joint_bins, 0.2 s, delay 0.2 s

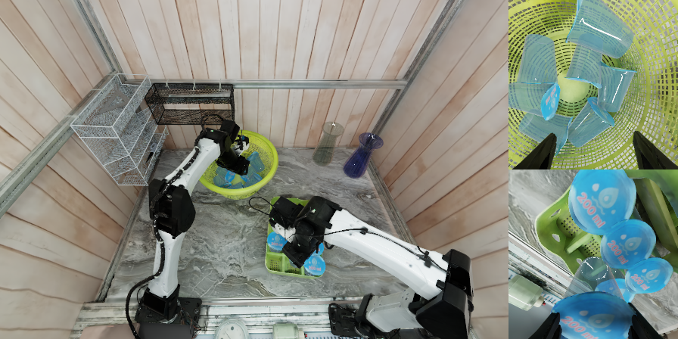R joints 54 89 77 -80 1 6, 154 -97 154, -1 -3 -100, 74 -67 1, 56. L joints -17 129 126 -68 9 8, 482 125 148, 26 -25 -93, -47 -87 10, 72. Camera -51 28 799, 63 4 -77, 6 -100 0

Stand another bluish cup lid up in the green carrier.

129 127 122 133 128 129 43 129 143 135 127 143 141 183
